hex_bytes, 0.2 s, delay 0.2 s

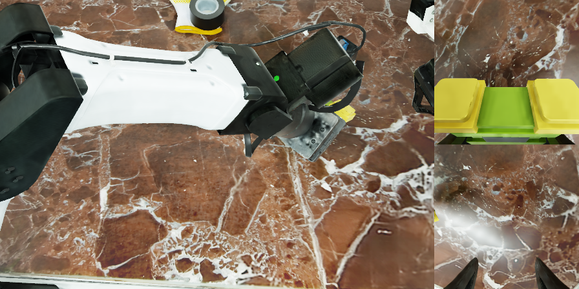R 293 591 387, -9 97 21, 89 -2 46, 66. L 126 654 384, 36 84 40, 73 1 -68, 63. Camera 711, 0 88 47, 100 0 0

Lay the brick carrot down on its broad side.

8008008008008008004A27897D87DF80164680176F
